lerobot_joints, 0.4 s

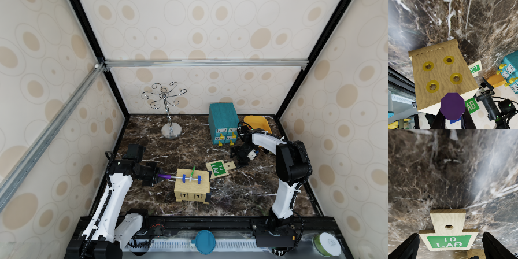R joints 14 112 77 -56 -18 89, 325 -171 41, -10 30 -95, -97 -26 2, 73. L joints -2 55 49 -67 33 -86, 179 209 172, 24 -55 -80, 94 -8 33, 17. Camera -137 68 883, 65 0 -76, 0 -100 1
{"right_j1.pos": 13.8, "right_j2.pos": 112.0, "right_j3.pos": 76.6, "right_j4.pos": -56.0, "right_j5.pos": -17.9, "right_j6.pos": 89.1, "right_grip.pos": 78, "left_j1.pos": -2.5, "left_j2.pos": 55.3, "left_j3.pos": 49.0, "left_j4.pos": -66.8, "left_j5.pos": 32.6, "left_j6.pos": -86.1, "left_grip.pos": 19}

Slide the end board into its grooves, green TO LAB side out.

{"right_j1.pos": 15.4, "right_j2.pos": 113.5, "right_j3.pos": 73.8, "right_j4.pos": -50.8, "right_j5.pos": -18.0, "right_j6.pos": 90.0, "right_grip.pos": 66, "left_j1.pos": -2.5, "left_j2.pos": 55.3, "left_j3.pos": 49.0, "left_j4.pos": -66.8, "left_j5.pos": 32.6, "left_j6.pos": -86.1, "left_grip.pos": 0}
